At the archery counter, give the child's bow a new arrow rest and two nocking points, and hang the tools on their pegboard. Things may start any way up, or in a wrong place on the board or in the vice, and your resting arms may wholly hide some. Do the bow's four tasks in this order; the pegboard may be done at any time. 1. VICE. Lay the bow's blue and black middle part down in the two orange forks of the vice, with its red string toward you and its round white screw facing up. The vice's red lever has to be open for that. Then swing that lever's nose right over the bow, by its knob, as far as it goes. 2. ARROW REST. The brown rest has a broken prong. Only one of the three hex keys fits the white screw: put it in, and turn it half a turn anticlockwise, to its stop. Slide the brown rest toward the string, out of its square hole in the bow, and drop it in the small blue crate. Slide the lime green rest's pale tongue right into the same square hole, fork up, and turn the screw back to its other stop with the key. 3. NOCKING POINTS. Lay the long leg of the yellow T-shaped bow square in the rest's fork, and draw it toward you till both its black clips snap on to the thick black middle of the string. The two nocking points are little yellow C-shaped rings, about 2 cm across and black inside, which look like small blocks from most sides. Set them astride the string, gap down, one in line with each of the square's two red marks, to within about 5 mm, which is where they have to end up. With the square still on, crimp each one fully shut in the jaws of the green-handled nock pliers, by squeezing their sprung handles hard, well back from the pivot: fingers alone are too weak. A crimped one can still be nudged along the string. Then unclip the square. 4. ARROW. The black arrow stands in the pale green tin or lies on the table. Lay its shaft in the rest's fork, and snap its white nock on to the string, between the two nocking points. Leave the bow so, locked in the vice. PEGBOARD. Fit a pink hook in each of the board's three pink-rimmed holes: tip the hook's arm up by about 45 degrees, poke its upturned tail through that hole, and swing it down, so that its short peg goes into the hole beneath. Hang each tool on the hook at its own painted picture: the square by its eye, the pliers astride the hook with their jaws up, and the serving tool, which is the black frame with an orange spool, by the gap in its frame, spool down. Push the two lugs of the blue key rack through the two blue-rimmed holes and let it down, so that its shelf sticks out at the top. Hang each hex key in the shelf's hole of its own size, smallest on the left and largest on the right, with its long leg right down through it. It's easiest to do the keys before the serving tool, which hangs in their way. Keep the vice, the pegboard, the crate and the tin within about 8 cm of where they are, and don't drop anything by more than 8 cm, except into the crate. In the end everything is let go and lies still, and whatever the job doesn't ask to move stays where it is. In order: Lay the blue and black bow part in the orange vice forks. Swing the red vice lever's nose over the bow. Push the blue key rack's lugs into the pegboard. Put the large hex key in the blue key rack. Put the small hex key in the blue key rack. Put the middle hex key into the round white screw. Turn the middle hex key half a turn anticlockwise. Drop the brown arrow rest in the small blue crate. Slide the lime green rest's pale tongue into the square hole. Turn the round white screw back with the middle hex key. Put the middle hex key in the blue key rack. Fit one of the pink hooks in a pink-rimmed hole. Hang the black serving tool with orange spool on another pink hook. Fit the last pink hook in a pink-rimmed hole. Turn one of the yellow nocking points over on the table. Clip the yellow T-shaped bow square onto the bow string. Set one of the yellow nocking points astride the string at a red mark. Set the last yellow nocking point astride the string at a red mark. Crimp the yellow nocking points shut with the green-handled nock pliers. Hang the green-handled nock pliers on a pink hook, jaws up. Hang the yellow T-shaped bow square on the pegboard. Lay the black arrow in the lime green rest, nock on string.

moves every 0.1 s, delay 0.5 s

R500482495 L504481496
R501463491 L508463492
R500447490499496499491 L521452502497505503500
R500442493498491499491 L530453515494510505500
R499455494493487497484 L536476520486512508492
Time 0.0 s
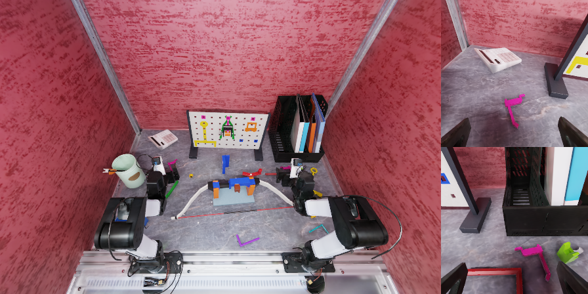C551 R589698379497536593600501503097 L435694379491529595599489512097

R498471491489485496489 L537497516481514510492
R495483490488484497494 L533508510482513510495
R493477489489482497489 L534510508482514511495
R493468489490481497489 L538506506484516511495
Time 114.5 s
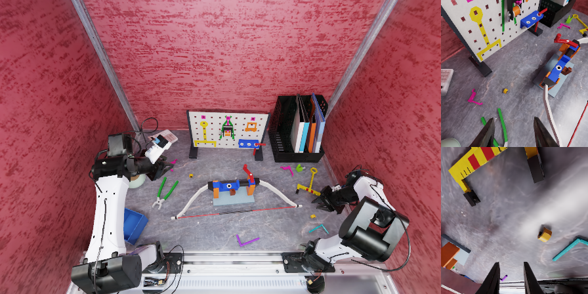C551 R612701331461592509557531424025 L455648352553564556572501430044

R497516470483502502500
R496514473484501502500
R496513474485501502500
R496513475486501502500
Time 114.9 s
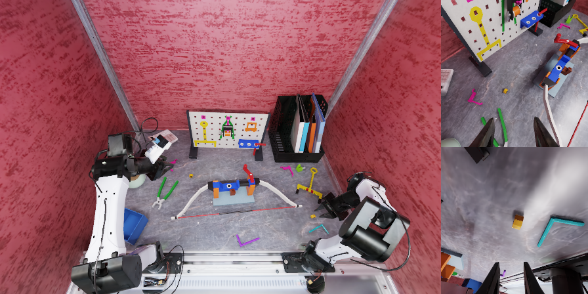C551 R613703322462593498547518414025 L455648352553564556572501430044

R497513475486501503500
R497512477487500503500
R497511480488500502500
R495509482490499502500
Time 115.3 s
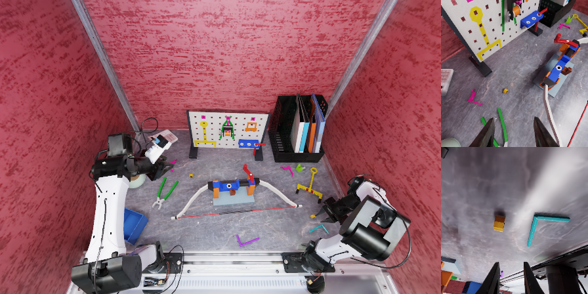C551 R614705318462592493544511411025 L455648352553564556572501430044

R495507483491499502500
R495507484491498502500
R495507484491498502500
R495506484491498502500
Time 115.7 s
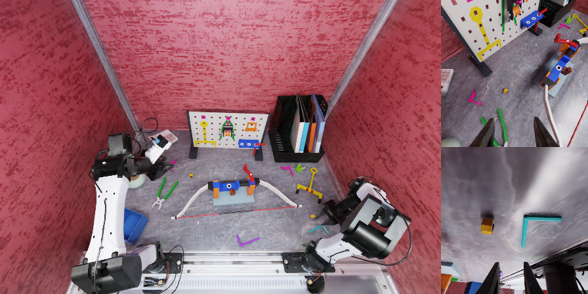C551 R614707315461592489541507409025 L455648352553564556572501430044

R495505487493498502500
R497502491495499502500
R497500494497499502500
R497499496
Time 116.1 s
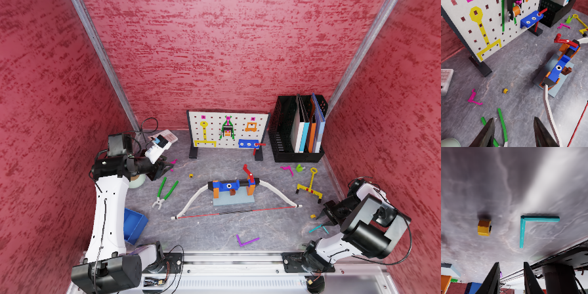C551 R614708315462592488541505409025 L455648352553564556572501430044

R498499498
R498499499
hold
hold
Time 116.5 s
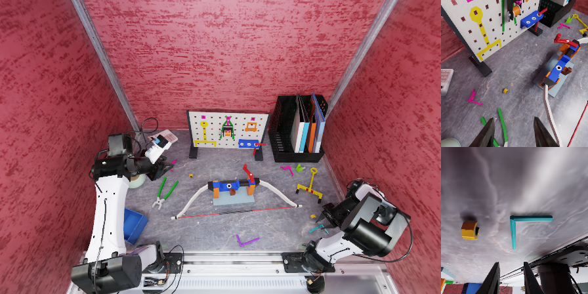C551 R614709312461591483542501409025 L455648352553564556572501430044

hold
hold
R496507500
R494513499500500499500
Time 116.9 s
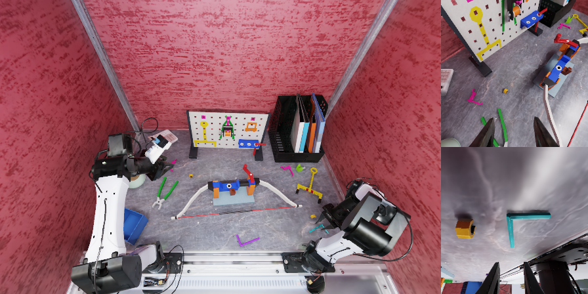C551 R613709311460590481542499409025 L455648352553564556572501430044

R493516499
R497516503502501497500
R500515506503501497500
R501513507503502497500
R501511507503501497500
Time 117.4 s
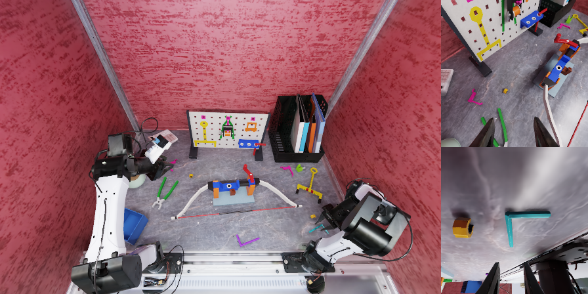C551 R612710310459589480542499409025 L455648352553564556572501430044

R500510507503501497500
R499510506503501498500
R500510506503502498500
R500509506503502498500
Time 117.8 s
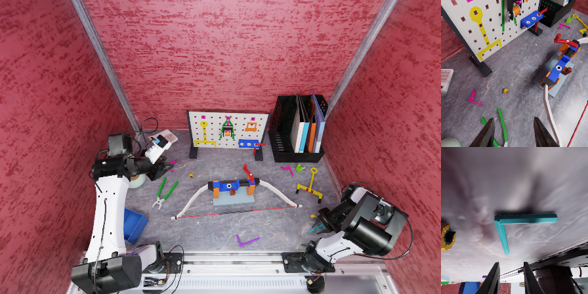C551 R610714308459589479542498409025 L455648352553564556572501430044

R501506507503502498500
R501504507503501498500
R502503507503501498500
R501503507
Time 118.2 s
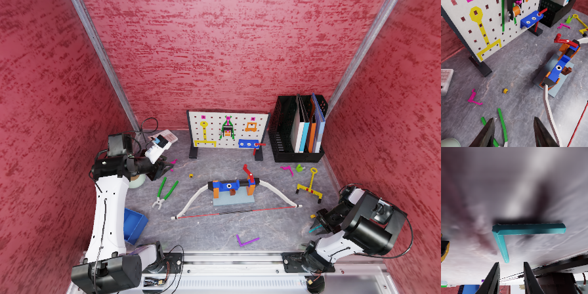C551 R609716308460589479542498409025 L455648352553564556572501430044

R501502507
R501502506
R501502505
R501501504
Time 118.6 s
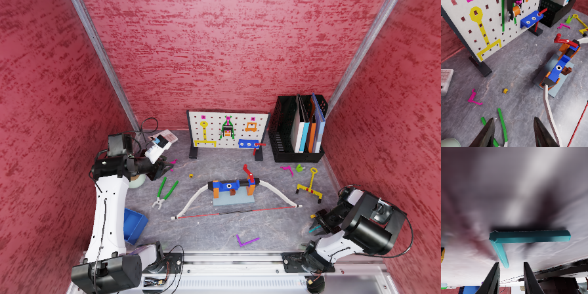C551 R609718308460589479542498409025 L455648352553564556572501430044

R501500503
hold
R501499501500500500475
R501499500500500500475
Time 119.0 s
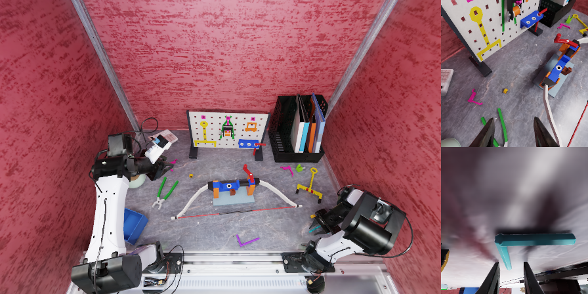C551 R609718308460590480542499409025 L455648352553564556572501430044

R501499500500500500491
hold
hold
hold
